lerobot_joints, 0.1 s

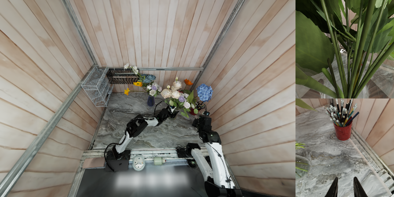R joints -5 34 43 -52 21 18, 198 -383 212, 65 -41 -64, -54 -84 -1, 23. L joints -56 130 83 44 1 0, 352 -232 169, 53 -85 -7, -85 -53 0, 67. Camera -110 63 897, 64 -2 -77, -3 -100 1
{"right_j1.pos": -5.1, "right_j2.pos": 34.0, "right_j3.pos": 43.3, "right_j4.pos": -51.7, "right_j5.pos": 20.6, "right_j6.pos": 18.1, "right_grip.pos": 25, "left_j1.pos": -56.1, "left_j2.pos": 130.3, "left_j3.pos": 82.9, "left_j4.pos": 43.5, "left_j5.pos": 1.4, "left_j6.pos": 0.1, "left_grip.pos": 71}

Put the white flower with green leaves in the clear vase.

{"right_j1.pos": -5.1, "right_j2.pos": 34.0, "right_j3.pos": 43.3, "right_j4.pos": -51.7, "right_j5.pos": 20.6, "right_j6.pos": 18.1, "right_grip.pos": 26, "left_j1.pos": -56.6, "left_j2.pos": 131.5, "left_j3.pos": 82.6, "left_j4.pos": 47.5, "left_j5.pos": 0.9, "left_j6.pos": 0.1, "left_grip.pos": 28}
